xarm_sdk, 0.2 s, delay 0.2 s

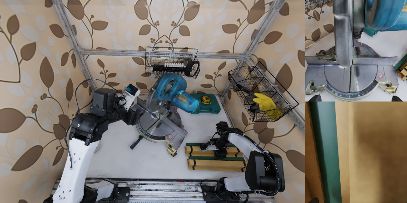R 216 -327 43, -5 0 -100, 100 -2 -5, 76. L 272 152 439, 63 -58 -52, -67 -74 1, 72. Camera -92 96 909, 65 -2 -76, -1 -100 2
right.set_servo_cartesian([216.1, -327.4, 43.1, -177.3, 0.3, 88.6])
right.set_gripper_position(685)
left.set_servo_cartesian([272.2, 152.1, 439.4, 179.2, -58.7, -41.7])
left.set_gripper_position(642)

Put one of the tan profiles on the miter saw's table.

right.set_servo_cartesian([227.8, -329.2, 38.0, -179.9, 0.3, 88.1])
right.set_gripper_position(146)
left.set_servo_cartesian([272.1, 152.2, 439.4, 179.2, -58.7, -41.7])
